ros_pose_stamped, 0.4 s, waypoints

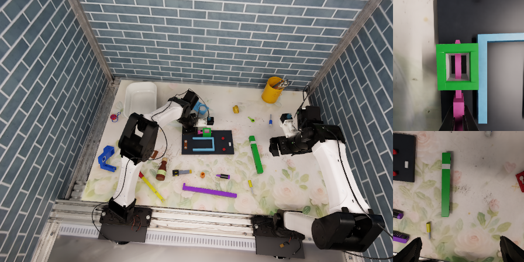R 268 -294 195, 28 6 -96, 21 -98 0, 92. L 405 57 35, 5 -35 -93, -100 -7 -2, 9. Camera -107 35 911, 51 2 -86, 7 -100 2
right_pose: {position: {x: 0.2677, y: -0.2938, z: 0.1945}, orientation: {x: -0.984, y: -0.104, z: -0.146, w: 0.016}}
right_gripper: {position: 0.0916}
left_pose: {position: {x: 0.4047, y: 0.0567, z: 0.0347}, orientation: {x: 0.719, y: -0.671, z: 0.140, w: 0.115}}
left_gripper: {position: 0.0093}

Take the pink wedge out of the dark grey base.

right_pose: {position: {x: 0.2675, y: -0.2938, z: 0.1945}, orientation: {x: -0.984, y: -0.104, z: -0.146, w: 0.016}}
left_pose: {position: {x: 0.3948, y: 0.1412, z: 0.0475}, orientation: {x: 0.777, y: -0.615, z: 0.107, w: 0.083}}
left_gripper: {position: 0.0000}
